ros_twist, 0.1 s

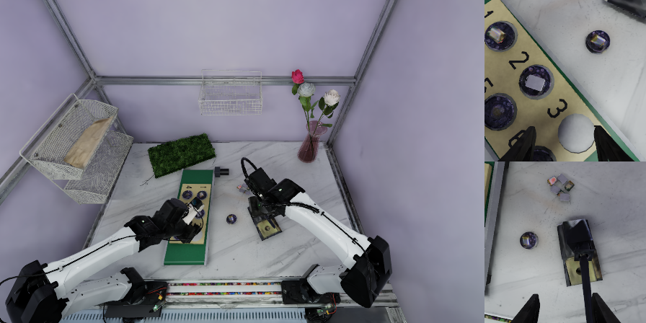R 243 -134 184, 37 10 -93, 18 -98 -4, 51. L 213 123 102, 42 -35 -83, -66 -76 -1, 57. Camera -126 -59 897, 63 -1 -77, -1 -100 0

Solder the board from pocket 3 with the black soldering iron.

right_twist: {linear: {x: -0.024, y: -0.061, z: 0.031}, angular: {x: -0.05, y: -0.01, z: -0.05}}
right_gripper: {position: 0.051}
left_twist: {linear: {x: 0.000, y: 0.000, z: 0.000}, angular: {x: 0.00, y: 0.00, z: 0.00}}
left_gripper: {position: 0.057}
